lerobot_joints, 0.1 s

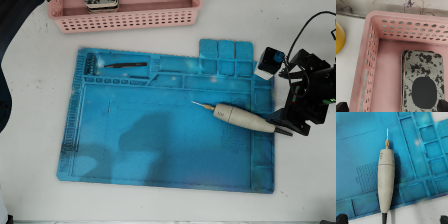R joints 1 81 60 -58 -29 -64, 267 -213 143, 16 49 -86, 94 -35 -2, 86. L joints -13 131 112 -32 -13 -19, 584 204 120, 65 8 -76, 16 -99 3, 86. Camera -5 -6 859, 32 0 -95, 0 -100 0
{"right_j1.pos": 0.7, "right_j2.pos": 81.1, "right_j3.pos": 60.1, "right_j4.pos": -58.0, "right_j5.pos": -28.6, "right_j6.pos": -64.3, "right_grip.pos": 99, "left_j1.pos": -13.5, "left_j2.pos": 131.2, "left_j3.pos": 111.6, "left_j4.pos": -31.8, "left_j5.pos": -13.0, "left_j6.pos": -18.7, "left_grip.pos": 99}

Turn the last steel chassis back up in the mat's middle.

{"right_j1.pos": 0.7, "right_j2.pos": 81.1, "right_j3.pos": 60.1, "right_j4.pos": -58.0, "right_j5.pos": -28.6, "right_j6.pos": -64.3, "right_grip.pos": 100, "left_j1.pos": -10.8, "left_j2.pos": 124.0, "left_j3.pos": 104.2, "left_j4.pos": -29.5, "left_j5.pos": -13.5, "left_j6.pos": -19.9, "left_grip.pos": 100}
